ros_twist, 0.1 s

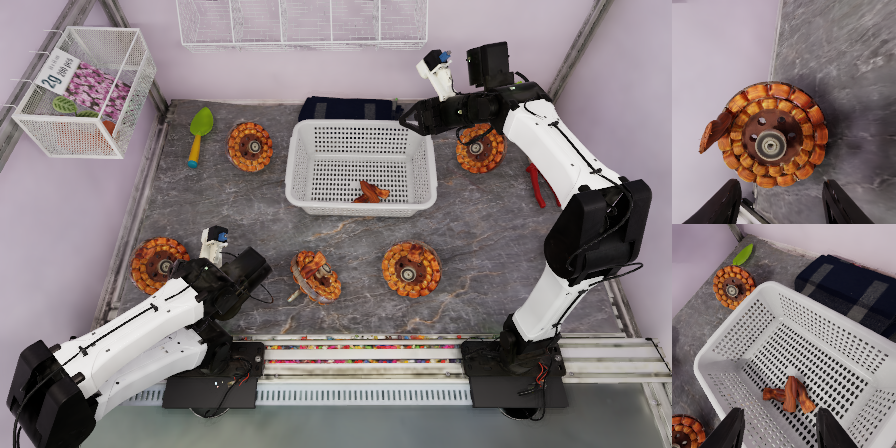R 430 -107 260, 44 67 -60, 60 -72 -36, 44. L 153 362 112, 56 64 -53, 11 -68 -72, 52. Camera -189 42 872, 51 1 -86, 0 -100 -2

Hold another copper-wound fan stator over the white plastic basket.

right_twist: {linear: {x: 0.003, y: -0.002, z: 0.000}, angular: {x: 0.00, y: 0.00, z: 0.00}}
right_gripper: {position: 0.043}
left_twist: {linear: {x: 0.000, y: 0.000, z: 0.000}, angular: {x: 0.00, y: 0.00, z: 0.00}}
left_gripper: {position: 0.051}
